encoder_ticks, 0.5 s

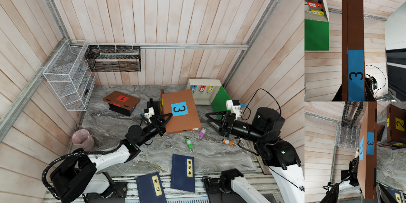R joints 9 41 62 -40 -44 61, 194 -160 380, 56 79 -25, 6 -34 -94, 59. L joints -47 77 31 61 11 -100, 251 -16 309, 50 -84 23, 0 27 96, 22. Camera -106 90 878, 62 -3 -78, -4 -100 1
2151,2518,2751,1591,1551,2740,59,1512,2928,2399,2737,2177,905,22

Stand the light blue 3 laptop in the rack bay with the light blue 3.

2151,2518,2751,1591,1551,2740,60,1510,2941,2390,2831,2207,904,0
